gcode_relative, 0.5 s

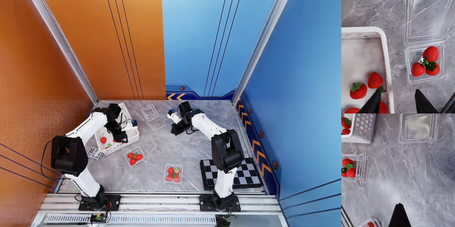R 365 -69 129, 12 54 -83, 62 -70 -36, 0. L 320 220 124, 0 -24 -97, -88 -46 12, 49. Camera -132 -66 892, 65 1 -76, 1 -100 -1

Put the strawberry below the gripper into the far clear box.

T1 G91 G1 X0.0 Y0.0 Z0.0 A0.0 B0.0 C0.0 S0.6
T2 G91 G1 X36.7 Y43.4 Z-5.9 A1.1 B0.2 C-1.3 S49.2
